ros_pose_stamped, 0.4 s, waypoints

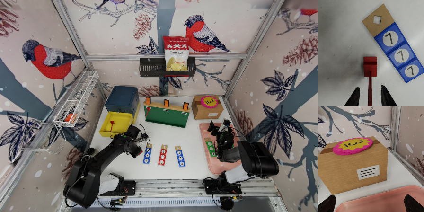R 362 -353 127, 97 -20 -15, -22 -97 -10, 96. L 202 210 57, 14 -15 -98, -71 -71 1, 27. Camera -116 61 899, 64 0 -77, -1 -100 -1
right_pose: {position: {x: 0.3616, y: -0.3526, z: 0.1269}, orientation: {x: 0.750, y: -0.115, z: 0.650, w: 0.036}}
right_gripper: {position: 0.0956}
left_pose: {position: {x: 0.2016, y: 0.2099, z: 0.0569}, orientation: {x: 0.920, y: -0.379, z: 0.093, w: 0.043}}
left_gripper: {position: 0.0271}

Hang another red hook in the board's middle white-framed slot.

right_pose: {position: {x: 0.3616, y: -0.3525, z: 0.1271}, orientation: {x: 0.750, y: -0.115, z: 0.651, w: 0.036}}
left_pose: {position: {x: 0.2014, y: 0.2107, z: 0.0533}, orientation: {x: 0.919, y: -0.383, z: 0.086, w: 0.035}}
left_gripper: {position: 0.0261}
